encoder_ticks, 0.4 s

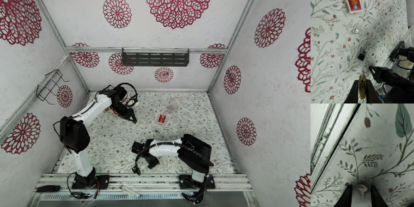R joints 68 102 58 -48 -1 -57, 107 -35 14, 0 -1 -100, 82 58 0, 29. L joints -22 109 99 -75 37 8, 311 70 191, -15 -59 -79, -48 -66 58, 11. Camera -135 -57 878, 65 -1 -76, 0 -100 1
2827,3208,2704,1504,2035,1403,29,1797,3290,3179,1196,2472,2134,11

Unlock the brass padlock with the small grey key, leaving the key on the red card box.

2828,3214,2702,1513,2036,1404,24,1797,3289,3179,1197,2472,2134,0
